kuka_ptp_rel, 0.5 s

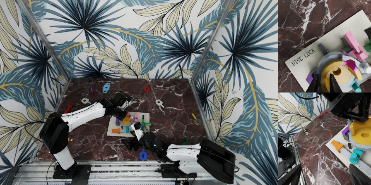R joints 59 69 12 38 -3 26, 163 -9 115, 42 85 -32, 72 -53 -45, 84. L joints -42 102 76 -41 -3 -5, 319 33 99, 31 -23 -92, -60 -80 0, 19. Camera -113 -65 890, 62 -1 -79, -1 -100 1

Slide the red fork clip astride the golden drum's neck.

R: GRIP(84.0)
L: PTP_REL {A1 -0.03, A2 -2.63, A3 3.42, A4 -7.96, A5 0.16, A6 0.34}
L: GRIP(18.0)
